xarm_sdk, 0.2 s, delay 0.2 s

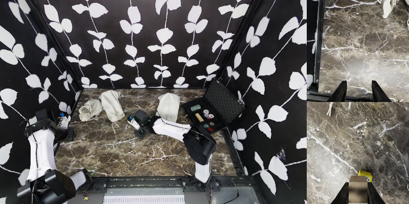R 282 39 81, 26 36 -89, 81 -59 0, 25. L 212 407 173, 32 4 -95, 14 -99 0, 40. Camera -120 -39 877, 63 -1 -77, -1 -100 1
right.set_servo_cartesian([282.1, 39.1, 81.0, 180.0, -26.5, 53.7])
right.set_gripper_position(235)
left.set_servo_cartesian([212.4, 406.5, 173.0, 179.8, -19.0, 8.3])
left.set_gripper_position(375)

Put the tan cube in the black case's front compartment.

right.set_servo_cartesian([295.9, -11.0, 107.0, 180.0, -29.5, 52.7])
right.set_gripper_position(184)
left.set_servo_cartesian([212.1, 406.3, 172.7, 179.8, -19.0, 8.3])
left.set_gripper_position(379)
